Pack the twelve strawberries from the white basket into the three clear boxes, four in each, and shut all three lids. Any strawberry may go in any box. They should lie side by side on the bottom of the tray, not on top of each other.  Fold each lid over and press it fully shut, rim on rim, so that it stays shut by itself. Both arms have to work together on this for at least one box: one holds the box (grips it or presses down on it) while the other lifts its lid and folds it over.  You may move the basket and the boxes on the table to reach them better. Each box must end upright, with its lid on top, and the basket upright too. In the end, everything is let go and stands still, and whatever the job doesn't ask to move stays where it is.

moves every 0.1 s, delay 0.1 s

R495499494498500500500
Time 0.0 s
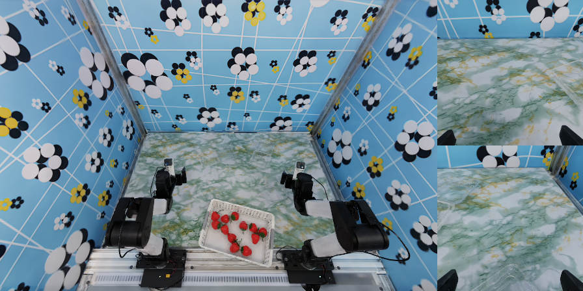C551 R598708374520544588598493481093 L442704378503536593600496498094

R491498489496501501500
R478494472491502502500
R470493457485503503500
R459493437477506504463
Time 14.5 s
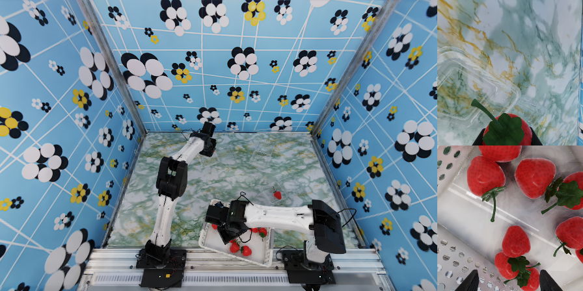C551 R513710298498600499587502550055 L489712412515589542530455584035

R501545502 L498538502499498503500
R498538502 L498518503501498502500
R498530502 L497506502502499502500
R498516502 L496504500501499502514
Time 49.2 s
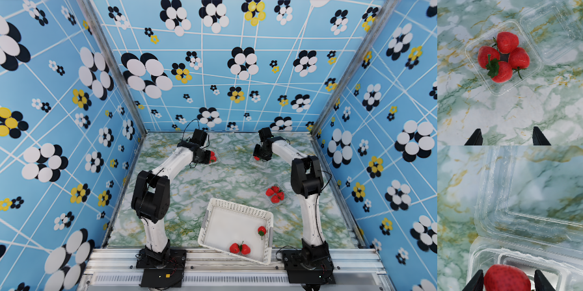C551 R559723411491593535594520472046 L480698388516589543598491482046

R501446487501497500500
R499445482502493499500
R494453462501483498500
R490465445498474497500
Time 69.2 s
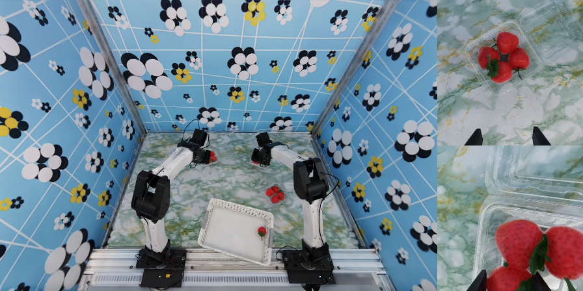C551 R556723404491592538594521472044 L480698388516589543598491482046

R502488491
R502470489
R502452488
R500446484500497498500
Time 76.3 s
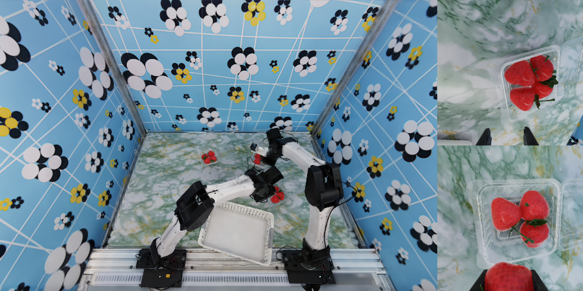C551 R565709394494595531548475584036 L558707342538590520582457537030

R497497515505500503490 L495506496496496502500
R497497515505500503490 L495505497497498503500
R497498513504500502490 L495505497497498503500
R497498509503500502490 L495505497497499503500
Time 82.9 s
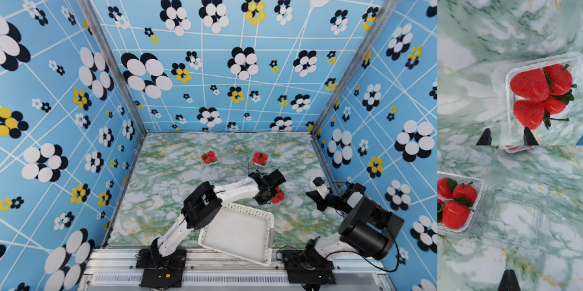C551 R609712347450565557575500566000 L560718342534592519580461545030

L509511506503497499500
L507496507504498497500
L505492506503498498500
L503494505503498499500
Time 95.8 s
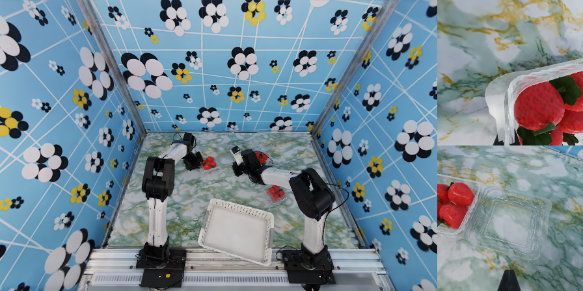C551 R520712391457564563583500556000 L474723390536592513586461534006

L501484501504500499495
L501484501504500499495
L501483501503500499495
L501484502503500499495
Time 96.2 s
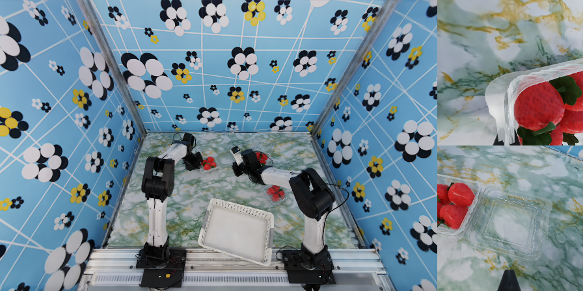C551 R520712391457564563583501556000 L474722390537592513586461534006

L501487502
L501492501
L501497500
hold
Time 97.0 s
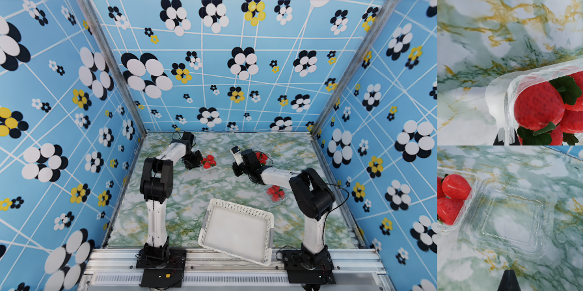C551 R520712391457564563583501556000 L474719390537592515585460533006

R499508500 L501500502
R497515500501499500500 L501500502
R496528502 L501500502
R495536503
R495531506502499501500
R495521510503499502500 L501502500
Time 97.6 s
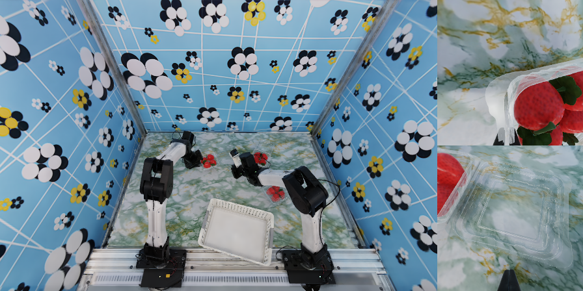C551 R519722392457565562583501556000 L474719391537592516585460533006

R492503518507499505500 L501502499
R490491526510499506500 L500502499
R496482527510500506500 L500502500
R501474524511500507500 L500503500
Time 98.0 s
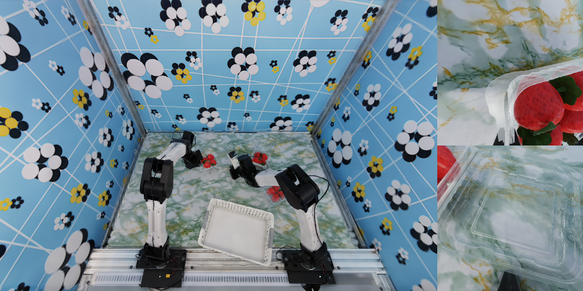C551 R515726396454561564582501558000 L474718391537592516585460533006

R502463521511500507500 L500507500
R499455520512500508500 L500510500
R484451515510500506500 L500515500
R472446513509500505500 L500519499
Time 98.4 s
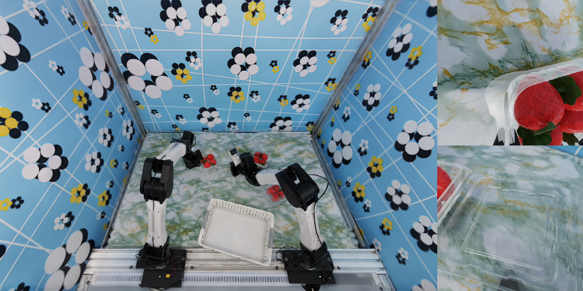C551 R517723399452557567582501558000 L474718391537591517585459533006

R463441510507501504500 L500520497
R458445502503501502500 L499521495
R461452496 L499519494497501501495
R455449494501500503500 L502519492497502501495
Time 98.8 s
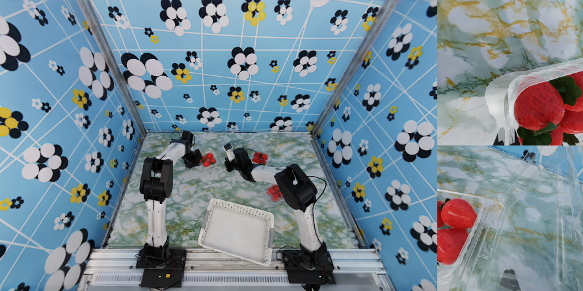C551 R508714402453555569582498557000 L473719393537591520584458534006

R460454494502499505500 L506518489496503500524
R472464495502500504500 L507517489496504500524
R495484498 L499507491497503500518
R507492502498504500500 L493499491497502501500
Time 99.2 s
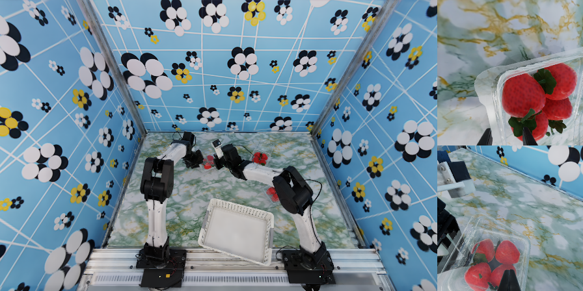C551 R493703398448552567579500561000 L475720392538591518585458533029

R508490505499504500500 L485479488497501501500
R507488506500504501500 L477459486
R505487506500504501500 L471448484502502501500
R502487505500504500500 L470440484507504501500
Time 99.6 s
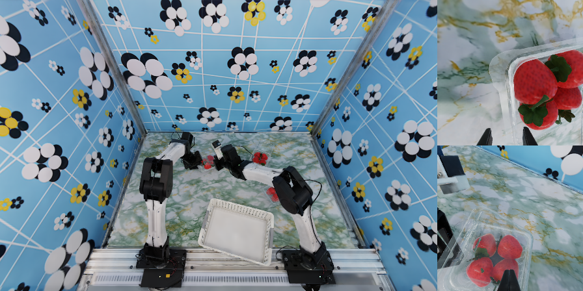C551 R494705398449555566580501561000 L470716389537592513585460535029

R492491501497503498500 L467449470514510502500
R483496497493503495500 L464465455518515503500
R474509493488502492500 L460479445520519504471
R468527485483501488500 L460479452524520504471
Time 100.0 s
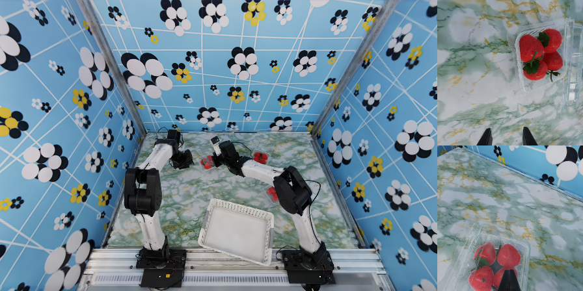C551 R490699400451555567581501559000 L461704378538590521587458524020

R473546480479501485500 L470481471523518504489
R481557480478502483500 L480485483520515504500
R495556483481503484500 L492492495514512503500
R503550487485504487500 L497497499509508502500
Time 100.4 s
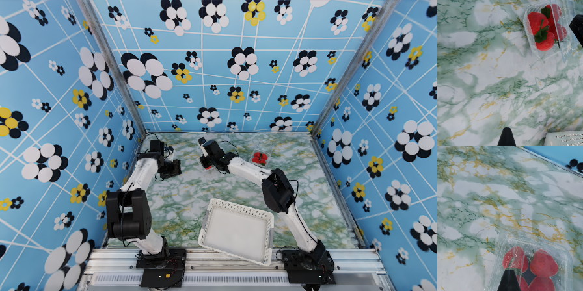C551 R477706397455568557580502560000 L451699367539587531591458504000

R509537490489503490500 L498497501506504501500
R508525494493503493500 L498496501505502501500
R507517495495502495500 L498497500504501500500
R506512497497502496500 L497497500503501500500
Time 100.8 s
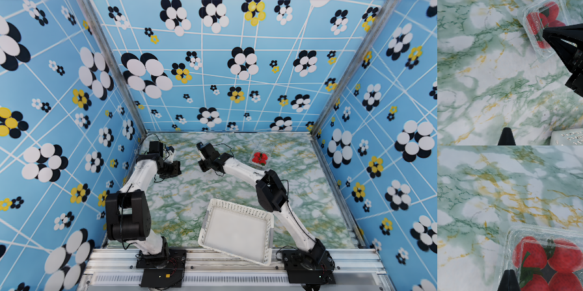C551 R477715394461576551581502559000 L451699367540586532591459498000

R505511497498502496500 L498496500
R505511498498502497500 L498496501
R505511498498501497500 L500497500
R504511498498501497500
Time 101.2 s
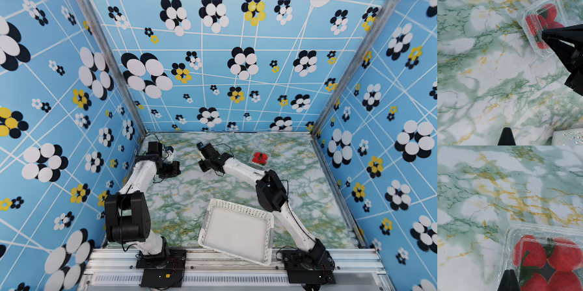C551 R478715394461577551581502558000 L451698367540585534591459496000

R504511498498501497500
R504511498498501497500
R504510497498501497500
R504510497498501497500
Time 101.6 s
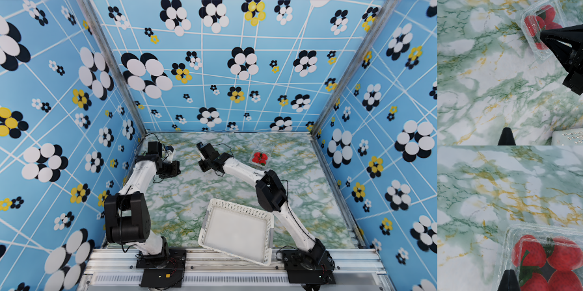C551 R478715394462577551582502558000 L451698367540585535591459496000

R504510497498500497500
R504510497498500498500
R504510498498500498500
R504509498
R504509498
R503509498
R503509497
R503500497
R503492498
R503478498
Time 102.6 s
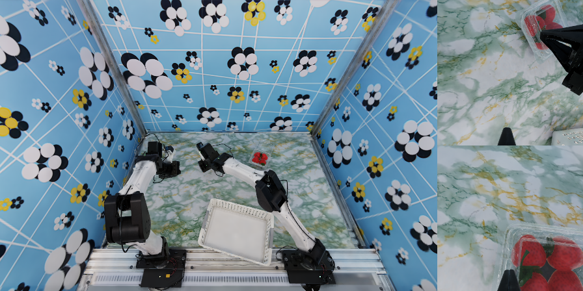C551 R478715394463577552582501557000 L451698367540585535591459496000

R504466498
R516466498500498495500
R525467500502496493500
R548468501503493488529
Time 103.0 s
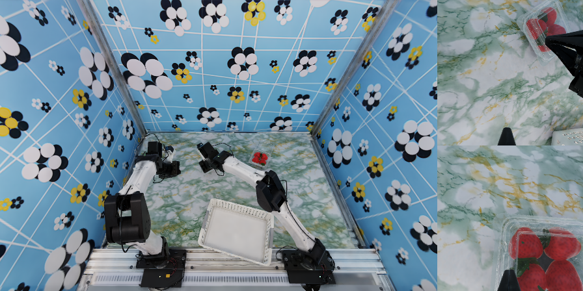C551 R481715392468582547581499558000 L451698367540585535591459496000

R573468500502491481529
R594470500501489475520
R602472500500486472500
R603473498499483471500
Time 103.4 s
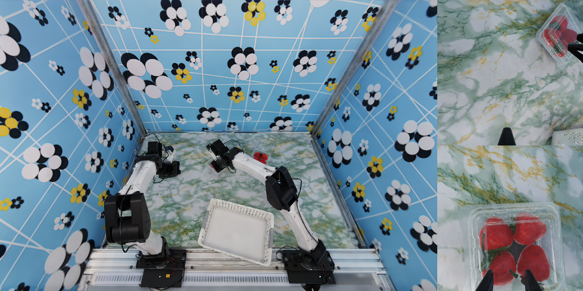C551 R503715391482589542576485564028 L451698367540585535591459496000

R604475496498481469500
R596476495497481471500
R586473498498481474500
R559463504502483483500
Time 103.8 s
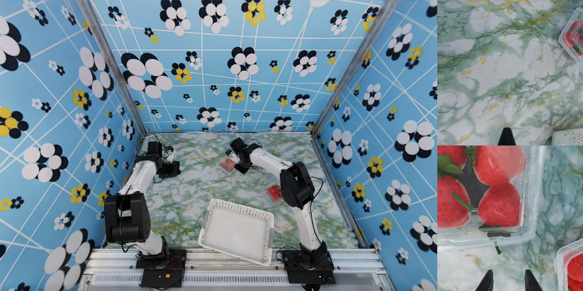C551 R542720387513595527556471577029 L451698367540585535591459496000

R541456509506485489500
R517455512509489496500
R503458512510492501500
R495461513511495504500
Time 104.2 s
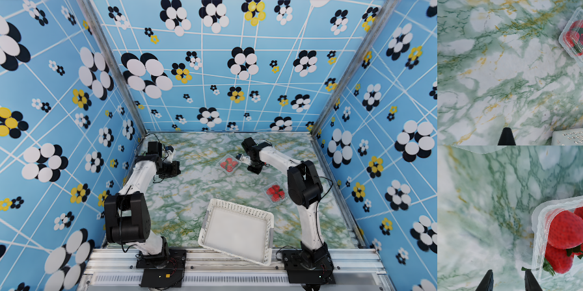C551 R554719387522594525545468583029 L451698367540585535591459496000

R494462512511497505500
R493461513511498505500
R493461514512498505500
R493462513511498505500
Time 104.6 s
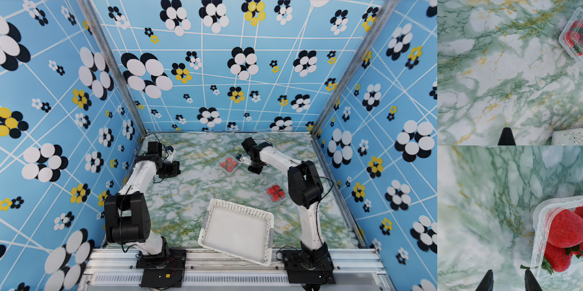C551 R554718387522594526542467585029 L451698367540585535591459496000

R494469512510499505500
R495480509507500504500
R496491506504500502500
R497499504
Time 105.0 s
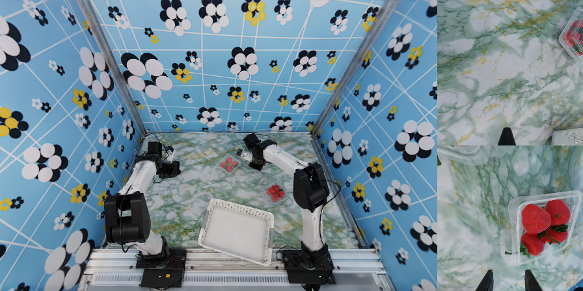C551 R553709389518593533542462582029 L451698367540585534591459496000

R498500502
R498500502
R499502501
R500502500
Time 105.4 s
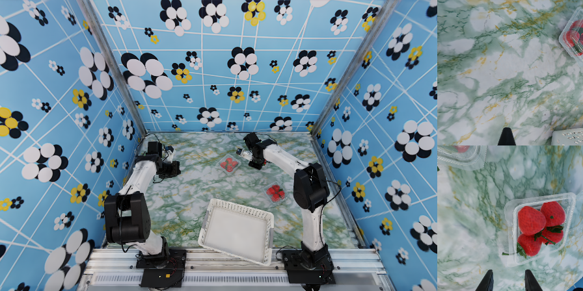C551 R553708390517592535543461582029 L451698367540585534591459496000

R500503499
R500503499
R500503499
R500503499
R500503499
R500503499
R500503499
R500503499
R500503499
R500503499
R502510502
R504517506500498500500
R509532512
R514546516499497500500
R514546515
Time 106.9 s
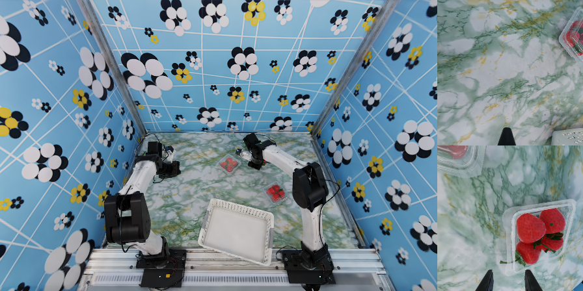C551 R553712392517592536541460582029 L451698367540585534591459496000

R512538513
R504520508
R500508505502498502500
R499504501
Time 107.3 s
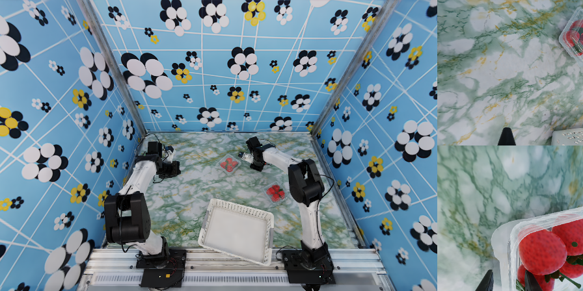C551 R557722396518592535540460582029 L451698367540585534591459496000

R500505498
R501504498
R501503497
R501503497
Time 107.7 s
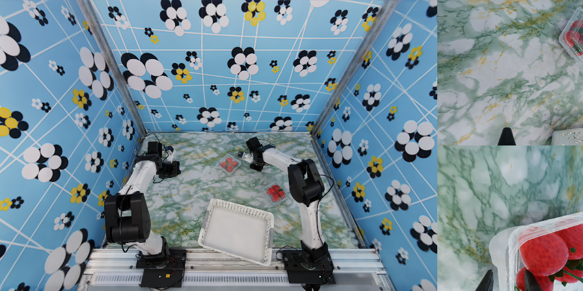C551 R557723397517591537540459582029 L451698367540585534591459496000

R500501498
R500498500500500500494
R500497501500500500494
R501497501500500500485
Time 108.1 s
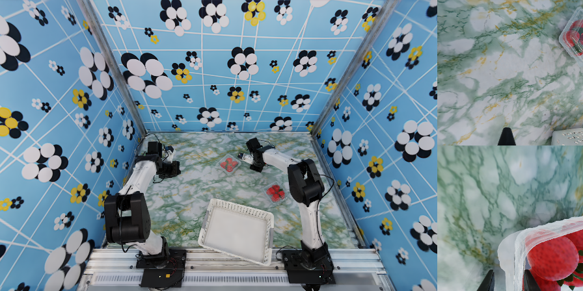C551 R557724396517592536539461583025 L451698367540585534591459496000

R500497501500500500489
R500497500500500500488
R499496500500500500493
R500492500
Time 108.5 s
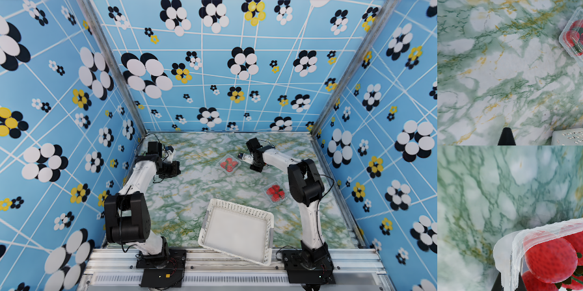C551 R557724396517592536539461583007 L451698367540585534591459496000

R500487500
R502483499500494500494 L503501502501501500500
R503479499501489500494 L507501504502502500500
R505481496502478501494 L523503514506508500500
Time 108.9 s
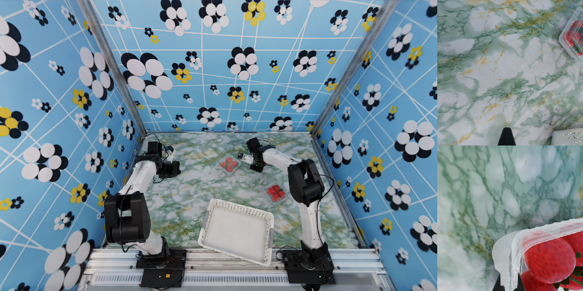C551 R557724395516593534537462585006 L451698367540585534591459496000

R509484492502469500494 L538505523510512500500
R511490491502462500494 L561509537517519499500
R508492495503457500494 L574509548523523499500
R505493496504454501494 L583508557528525498500
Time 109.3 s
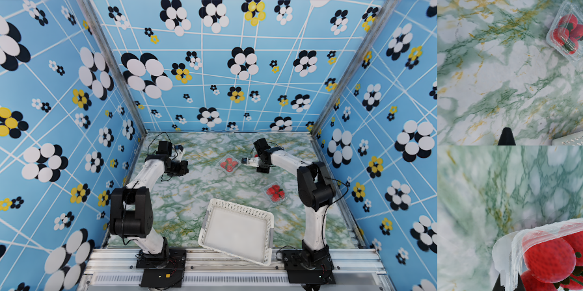C551 R561721391507593535513464593006 L463702372545583534589459482000

R502492496504452502494 L587504563532526498500
R501491495504452502494 L589496570537526498500
R500491494504454502494 L591489574541526498500
R498492493504461502494 L590487572542525498500
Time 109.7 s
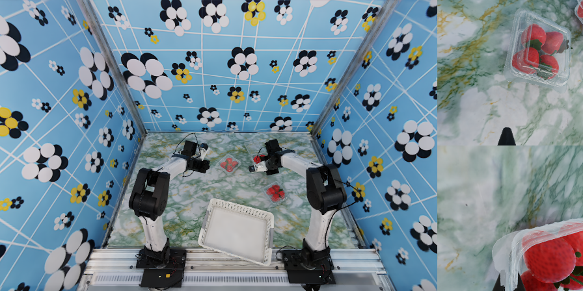C551 R566721388490594534470465588006 L493713388556574536578467447000

R496494493504468502494 L588489568541523499500
R494495494503478502494 L574489558537518500500
R494495496503487502494 L561488549533515500500
R495494498502493502494 L539488534525509500500
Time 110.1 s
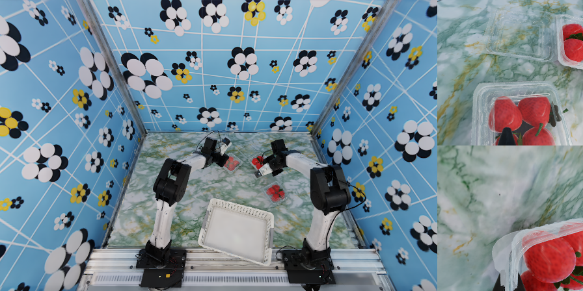C551 R566720387481593532450463579006 L516715403565563543565484425000

R497494498502496502494 L525489525519506500500
R498494499502498502494 L513489516513503500500
R498494499 L509489513510501500500
R499495499 L508489510508501500500
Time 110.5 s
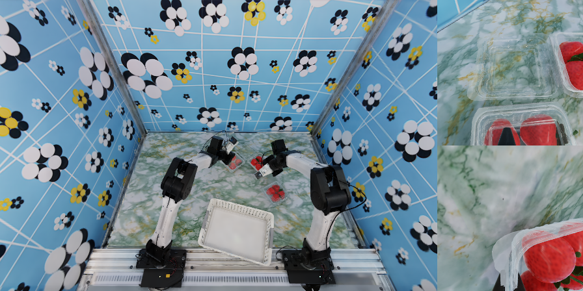C551 R565720386479593532447462576006 L522715408568557546559494420000

R499497500 L507489510508500500500
L507489510507500499500
L507490510507500499500
L506490509506500499500
